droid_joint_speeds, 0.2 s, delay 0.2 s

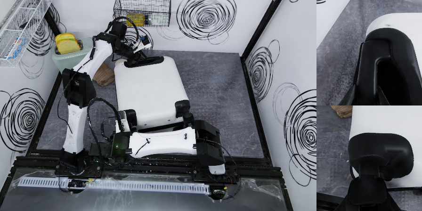R joints 91 111 93 -66 48 74, 121 81 181, 75 8 -66, 20 -98 10, 43. L joints -17 136 132 -54 39 46, 509 39 194, 21 -73 -65, -96 -27 0, 29. Camera -176 -43 894, 51 0 -86, 3 -100 2

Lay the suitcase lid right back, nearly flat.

[-0.01, -0.02, -0.02, 0.03, -0.01, -0.02, 0.61, 0.01, 0.01, 0.02, -0.03, 0.01, 0.03, 0.75]
